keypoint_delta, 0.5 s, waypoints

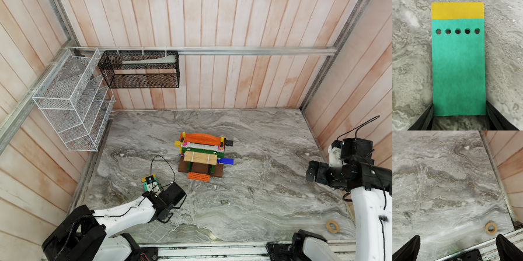R 438 656 330, 15 89 44, 95 0 -31, 93. L -162 872 321, -26 85 47, 91 4 42, 59. Camera 887, 0 78 63, 100 0 0

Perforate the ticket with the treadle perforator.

R500500499496500504504500501 L502501502522498506497504499
